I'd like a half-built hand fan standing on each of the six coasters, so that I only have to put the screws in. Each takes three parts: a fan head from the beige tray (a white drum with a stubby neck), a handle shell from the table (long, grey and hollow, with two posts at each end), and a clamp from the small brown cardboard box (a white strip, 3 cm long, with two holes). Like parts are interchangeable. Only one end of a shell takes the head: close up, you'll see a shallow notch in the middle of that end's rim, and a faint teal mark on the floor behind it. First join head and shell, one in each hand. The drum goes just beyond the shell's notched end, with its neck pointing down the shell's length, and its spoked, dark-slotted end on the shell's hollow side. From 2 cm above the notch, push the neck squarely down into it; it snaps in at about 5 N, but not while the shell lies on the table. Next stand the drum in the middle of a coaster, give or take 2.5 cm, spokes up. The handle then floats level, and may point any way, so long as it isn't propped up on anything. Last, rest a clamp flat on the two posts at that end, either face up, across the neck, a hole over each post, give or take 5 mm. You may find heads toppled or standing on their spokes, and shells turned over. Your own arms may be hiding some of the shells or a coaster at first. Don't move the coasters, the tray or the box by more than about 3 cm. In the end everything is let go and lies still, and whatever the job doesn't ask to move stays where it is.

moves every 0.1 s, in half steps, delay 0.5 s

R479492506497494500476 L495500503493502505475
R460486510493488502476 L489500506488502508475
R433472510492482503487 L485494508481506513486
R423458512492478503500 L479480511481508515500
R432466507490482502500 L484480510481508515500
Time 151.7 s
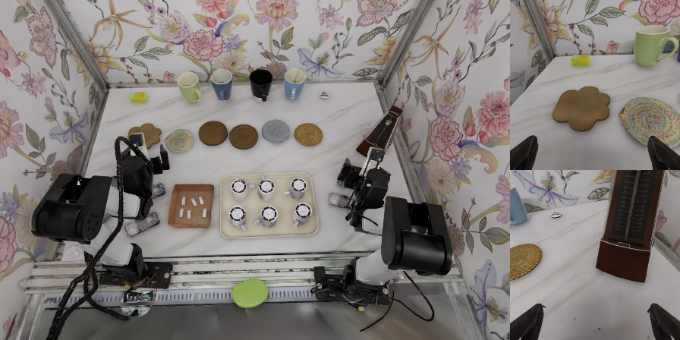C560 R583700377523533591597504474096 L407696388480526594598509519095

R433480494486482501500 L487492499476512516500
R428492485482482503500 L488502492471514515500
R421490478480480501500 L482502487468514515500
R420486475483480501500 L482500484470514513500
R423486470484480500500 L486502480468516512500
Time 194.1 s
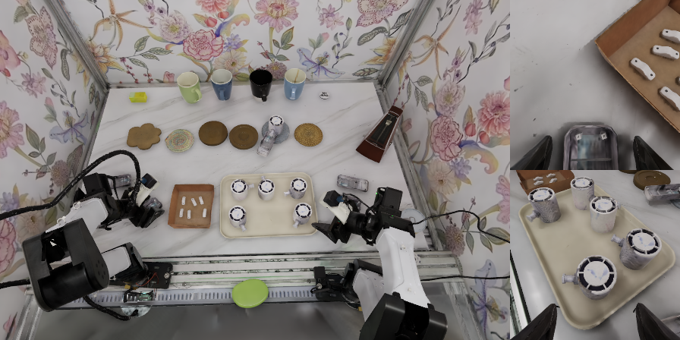C560 R542699331431556545553497585071 L416716347543579544574497433069

L515484513532512485500
L507484519532508491500
L501486520532506494500
L498488520531504495500
L497482521527504497500
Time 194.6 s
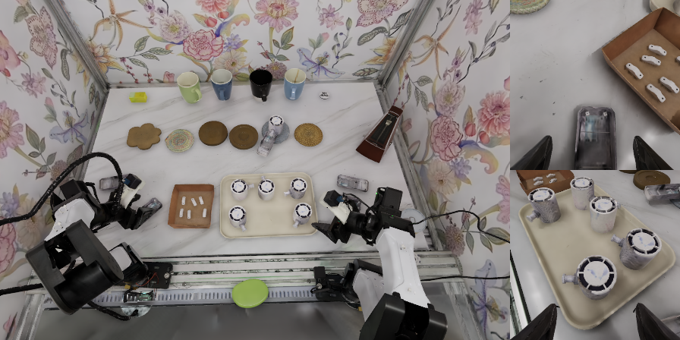C560 R542699331431556545553498585071 L413710344550570550576493435069

L497476521523504499500
L497474521521504500500
L497474519520504499500
L498476517518504497500
L498476517517504499500
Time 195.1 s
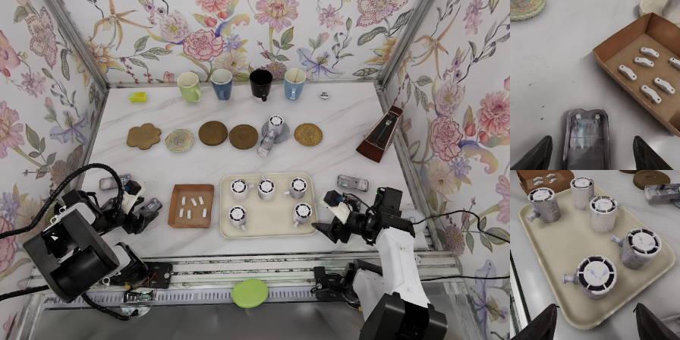C560 R542699331431556545553498585071 L415712343555563555574493433069

L498478514514502499500
L497482513511502499500
L495486509507500501500
L493490508
L496494505
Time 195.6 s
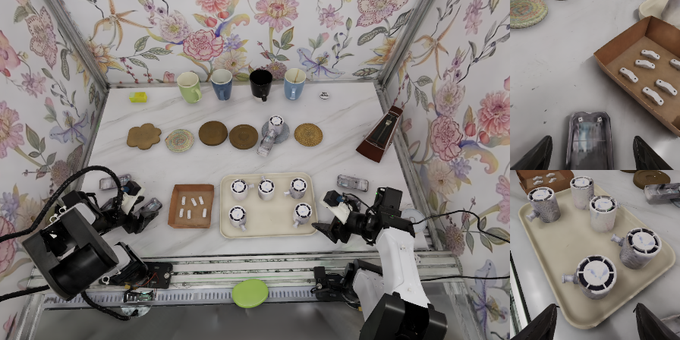C560 R542699331431556545553498585071 L415712344555561557574496432069

L497498503
hold
hold
hold
R484516510 L507516504498496499500
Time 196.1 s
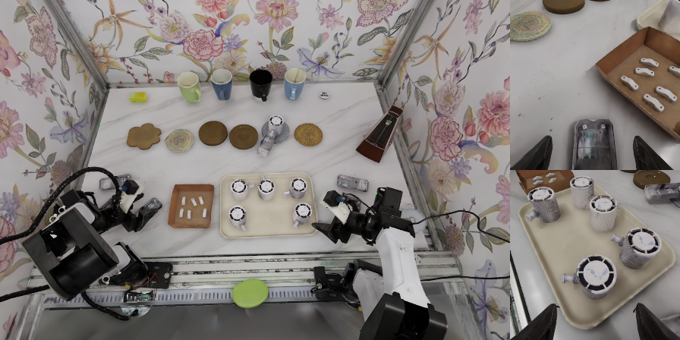C560 R542699331431556545553498585071 L415709346557557560573499432069

R471528517 L513526509
R470528519 L515530508497494500500
R479520530503506500500 L512532505496494499500
R484510539506508500500 L503530505497492500500
R484510536506506500500 L500530503496494502500
R485510532506506500500 L503532500496496502500
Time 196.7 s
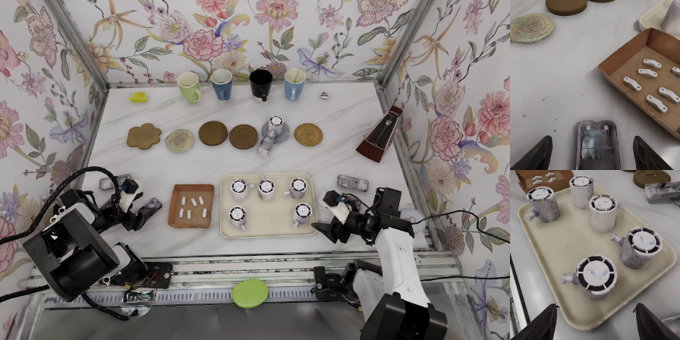C560 R540701331430557544552499585071 L415709347556557561573501432069

R489506530508506499500 L501530498496496502500
R491504529508504499500 L503528497495496503500
R492500527508504499500 L501528496493498502500
R490500526508504499500 L501528493493498502500
R489502522507502498500 L499530492493498502500
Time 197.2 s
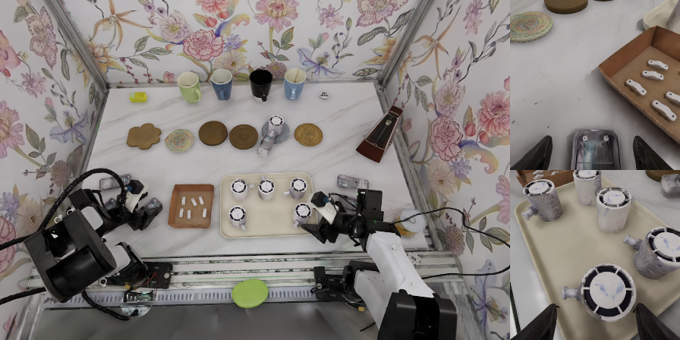C560 R535706333429557542551501586071 L417713348555555562574500433069

R491500519507502498500 L501524490495498503500
R497496519507502498500 L501522490495498503500
R500494516508502499500 L502520489495498503500
R499494513506502500500 L502520489493498502500
R499496510 L503520487493498502500
